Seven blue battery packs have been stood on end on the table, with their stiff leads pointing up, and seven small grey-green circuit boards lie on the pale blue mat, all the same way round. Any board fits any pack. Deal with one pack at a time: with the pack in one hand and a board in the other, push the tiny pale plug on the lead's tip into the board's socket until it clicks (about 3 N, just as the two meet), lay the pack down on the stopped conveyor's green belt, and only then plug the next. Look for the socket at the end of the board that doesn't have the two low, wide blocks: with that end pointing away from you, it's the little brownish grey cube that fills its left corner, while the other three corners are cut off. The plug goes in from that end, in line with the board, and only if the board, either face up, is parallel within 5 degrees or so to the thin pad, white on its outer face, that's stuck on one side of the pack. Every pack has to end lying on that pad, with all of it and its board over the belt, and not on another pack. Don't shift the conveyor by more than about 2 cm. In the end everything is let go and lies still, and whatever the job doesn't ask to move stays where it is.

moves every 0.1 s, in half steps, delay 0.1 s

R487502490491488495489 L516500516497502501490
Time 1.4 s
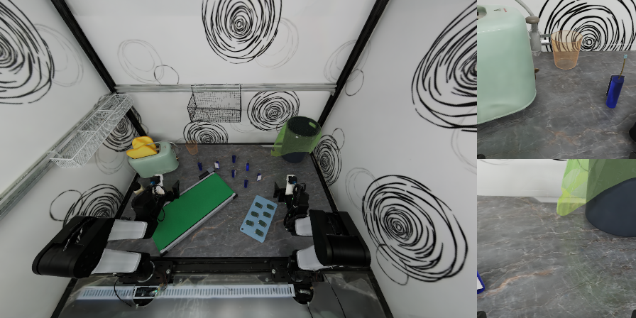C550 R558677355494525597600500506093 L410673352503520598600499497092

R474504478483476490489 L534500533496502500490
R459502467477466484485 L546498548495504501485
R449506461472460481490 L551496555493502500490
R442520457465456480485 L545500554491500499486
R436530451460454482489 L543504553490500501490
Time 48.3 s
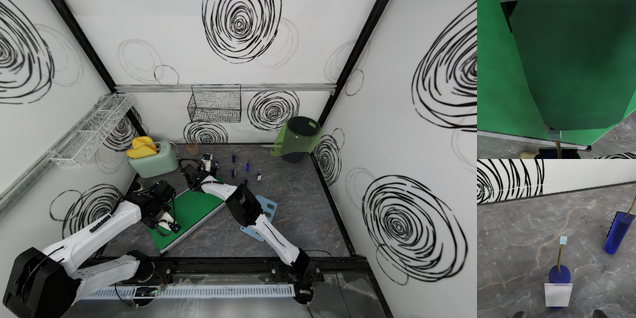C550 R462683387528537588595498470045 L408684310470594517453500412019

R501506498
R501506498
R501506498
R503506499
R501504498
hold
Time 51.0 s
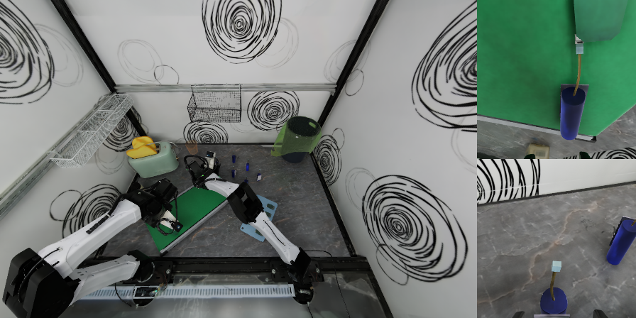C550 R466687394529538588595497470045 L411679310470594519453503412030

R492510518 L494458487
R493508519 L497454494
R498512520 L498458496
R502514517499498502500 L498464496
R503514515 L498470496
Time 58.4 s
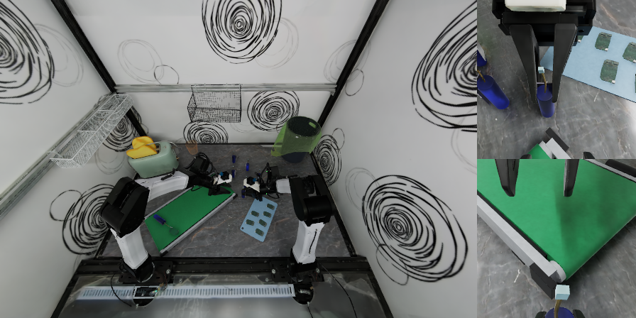C550 R505690347409542505504498600019 L488678344583556499497502400035

R498498476491494508490 L527494502498502471500
R500500477489496507490 L522492499500502477500
R500502477489496507490 L518496497500504479500
R499504478490496506490 L518506492499504481500
R499506478488498505490 L518512489497504482500
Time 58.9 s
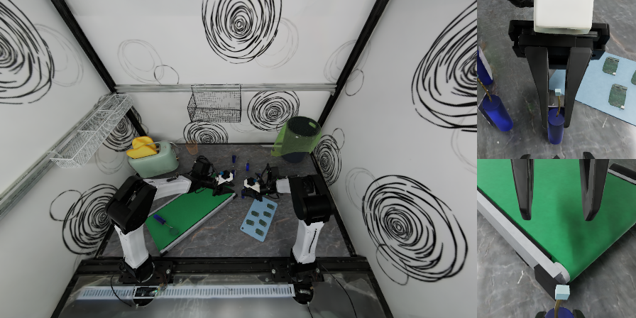C550 R504690346408540503502497600019 L493679346590543501501500400035

R499506478489498503490 L515512490498504483500
R499506478489498503490 L512504491499504486500
R499508478489498503490 L507498492503504488500
R499506478489498503490 L505498491502506489500
R499506478489498503490 L502500489501506491500
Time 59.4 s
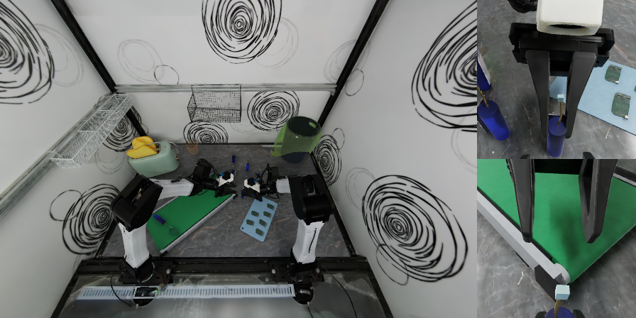C550 R504690346408539503501497600019 L495681346592539502503498400035

R500506479489498503490 L501502487501506494500
R500506479490498501490 L501506487500506496500
R500506484490500501490 L500506488499506497500
R501506487493500500490 L501502494
R502506492
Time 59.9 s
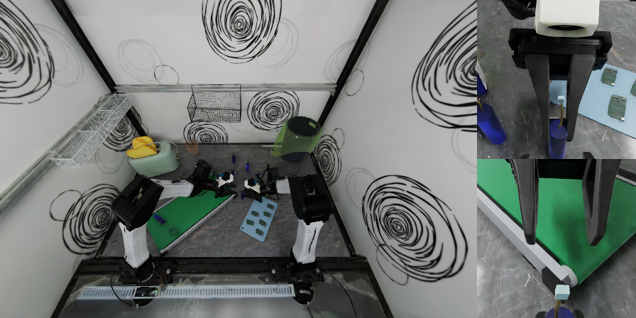C550 R504690345407537501500499600019 L496681345593536500501498400035

R502506497
R503506499
R502506501
R502506501
R502506501
R502506501
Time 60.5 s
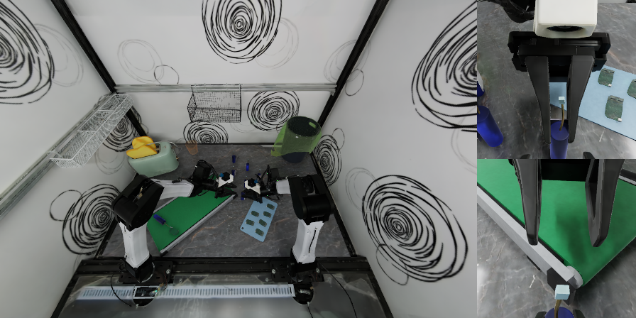C550 R504690344407537500500500600019 L496680345593536499500498400035

R502506501
R502506501
R502504501
R502504501
hold
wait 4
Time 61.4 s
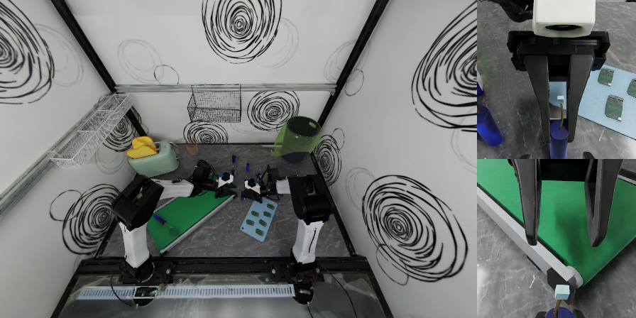C550 R504690344407537500500500600019 L496681345593536499499498400035

R500502500499500497533
R500502500499500497533
R500500500501500498527
R495482504508498507500
R493474508510496510500
R492474509512496511500
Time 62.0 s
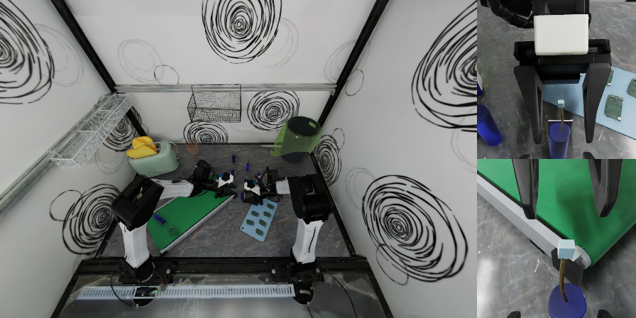C550 R505694342410543500503506600051 L496681345593536499499498400035

R507464508510496510500
R522454506510496510500
R545444503508496507500
R559432502508496507500
R556436470504502493500
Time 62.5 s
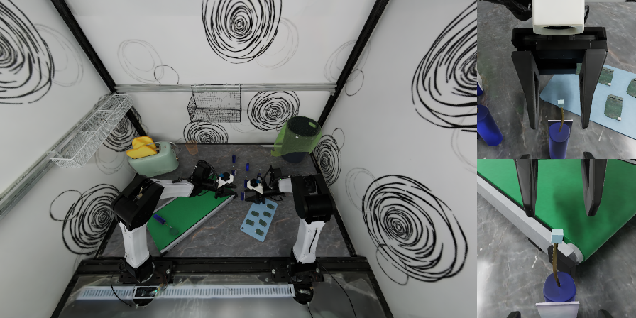C550 R510691344409541501503504600051 L496681345593536499499498400035

R547448435500506479500
R527466430496504479500
R514492427494508471486
R511516425490512464486
R508522426489512466492
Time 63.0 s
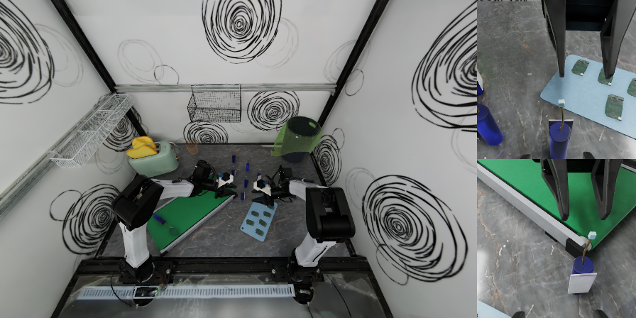C550 R517681337412547506507500600046 L496681345593536499500498400035

R504514433494514462500
R508514438496518459500
R508516447495516465500
R513516454493520464500
R513520461491522463500
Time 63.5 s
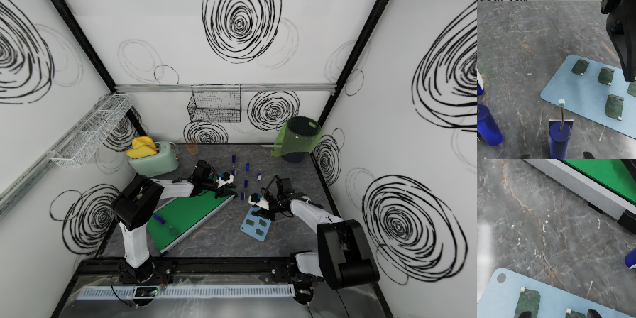C550 R517684320425566509514502599038 L496681345593536499500498400035

R512522459490520464500
R514524464492520465500
R517526475492520465500
R516528479493518468500
R516522484495518472500
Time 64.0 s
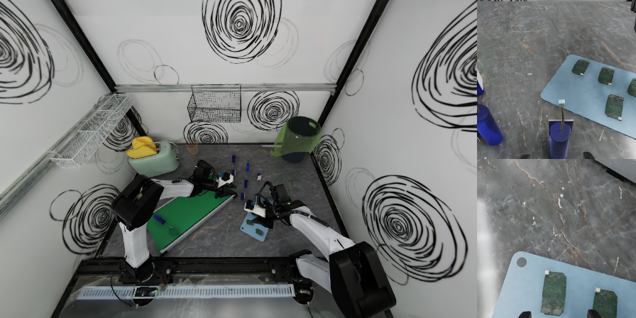C550 R517687312440579512522502598038 L496681345593536499500498400035

R515516490498514480500
R514516496499510486500
R511518502501508491500
R507520500501504494500
R503518502
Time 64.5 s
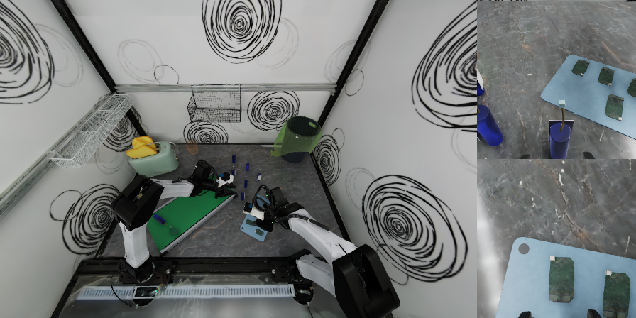C550 R518689310448585513528503596038 L496681345593536499500498400035

R501512505
R500506507
R500502507
R500502504
R500502504
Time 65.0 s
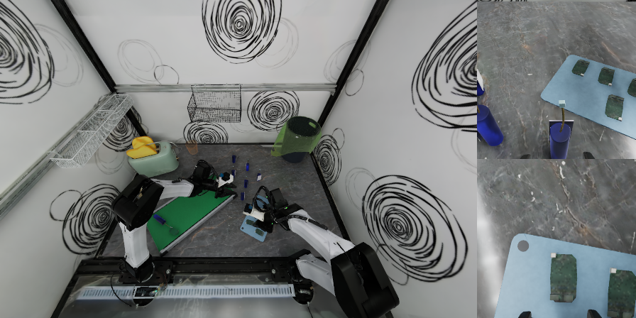C550 R519692310449585513528503596038 L496681345593536499500498400035

R500502504
R501502505
hold
hold
hold
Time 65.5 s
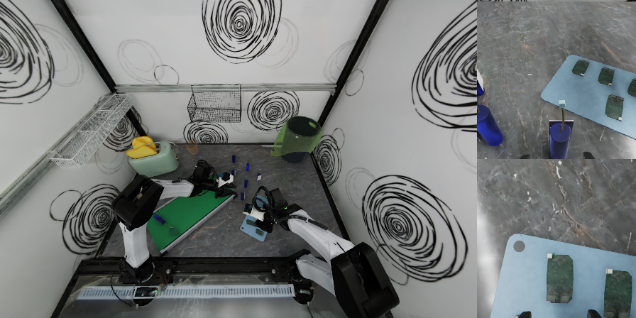C550 R519692310450585514529501596038 L496681345593536499500498400035

hold
hold
R484514504 L510516499
R470524508 L520528498
R469524510 L521530496
R476520514 L525530496
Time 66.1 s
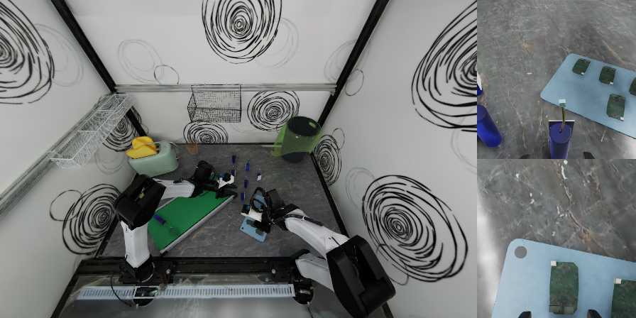C550 R516695310450586512527502596038 L497683345593536498499498400035

R482516520503506502500 L525520501502496497500
R483518518503506502500 L526516503
R486514513 L521514503
R491510511 L517512503
R497510510 L516510505
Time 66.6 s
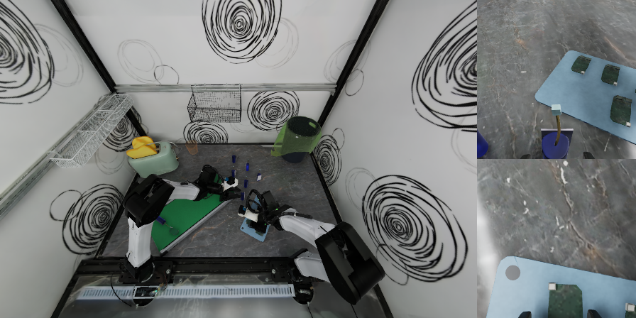C550 R514699311451586512528502596038 L501687344593536499500498400035

R500514507 L516510505
R501514505 L517510503
R503508506 L515508502
R507506504 L513508501
R509506501 L510506503
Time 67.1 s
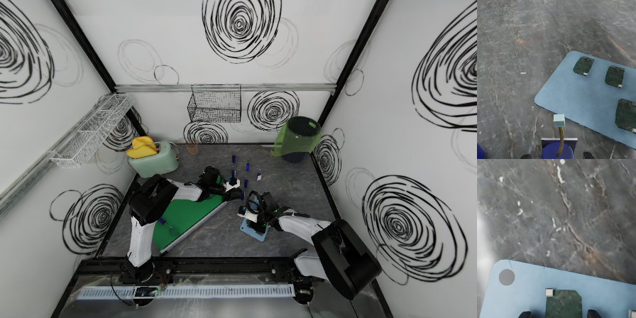C550 R513701312450586514528501596038 L504689344593536499500498400035

R507506500 L506504501
R508506498 L503504502
R508506498 L503502502
R508506498 L504502500
R508506498 L503504499
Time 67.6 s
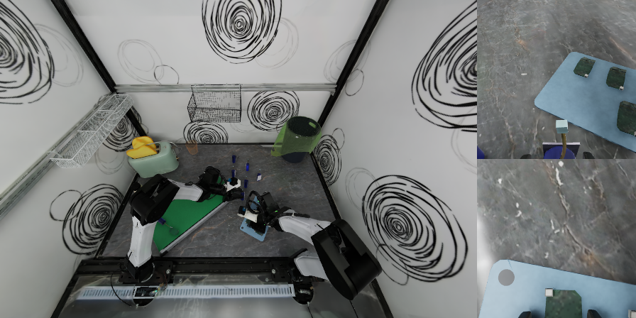C550 R513701312450585515528500596038 L505689344593536500501498400035

R508506498 L503504499
R508506498
R506506497
R506506497
R506506497
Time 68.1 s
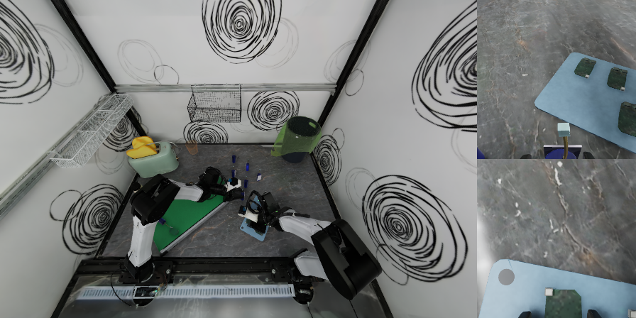C550 R513701312449585515528501596038 L505690345594535500501498400035

R506506497
R505506496
R505506496
R505506496
R505506496
R505504496
R504504498
R504504498
R504504498
R504504498
R504504498
R504504498
R504504498
R504504498
R504504498
R504504498499500497462 L498502499499500502465
R504504498499500497462 L498502499499500502465
R503504495497500498478 L498502499499500502482
R501504494497500498478 L498502499499500502482
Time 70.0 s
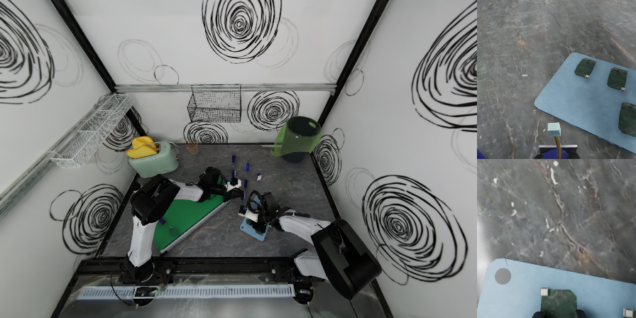C550 R513701313449585515529500596023 L505690345594535500501499400018

R501504494497500498478 L498502499499500502482
R501490494 L496492500
R501476494494502499490 L494482499
R499458495482508503490 L488468500
R495440497470516508490 L484454500
R483420509462522515490 L476438502511492504490
R469402517459522523490 L472422505529484505490
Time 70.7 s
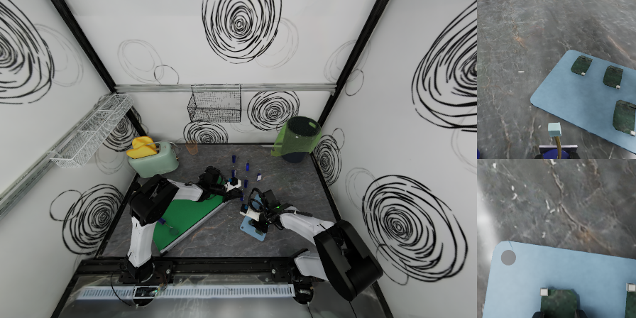C550 R517699311454588509535509593023 L504689343593538499501496400018

R460394518457522526490 L460410514543478506490
R455394514454522529490 L455406522549474507490
R452394512454524529490 L446414529551472508490
R451392513453524530490 L440422532550470510490
R453388514453526530490 L432428535550468510490
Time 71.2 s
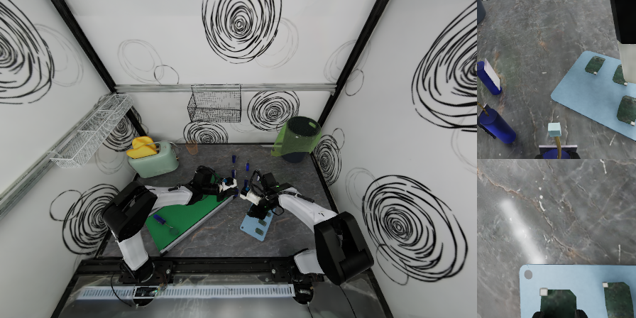C550 R514686317449586497548532582023 L498679343590542515511513401018

R452386516453526530490 L427430539551468511490
R452386516453526530490 L424430539551468511490
R452384516451526529490 L424426539553468512490
R452384516451526529490 L425424538554468510490
R452382516453526530490 L425422538554468510490
